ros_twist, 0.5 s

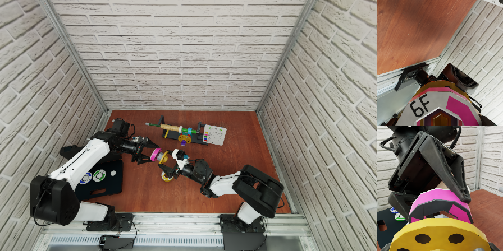R 225 50 217, 43 90 8, 90 -43 -6, 76. L 250 104 224, -1 -88 -47, 53 -40 74, 66. Camera -112 -58 881, 63 0 -78, 1 -100 0

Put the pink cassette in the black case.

right_twist: {linear: {x: 0.002, y: -0.001, z: 0.001}, angular: {x: 0.01, y: 0.00, z: 0.00}}
right_gripper: {position: 0.069}
left_twist: {linear: {x: 0.000, y: -0.001, z: -0.002}, angular: {x: 0.00, y: 0.00, z: 0.00}}
left_gripper: {position: 0.059}
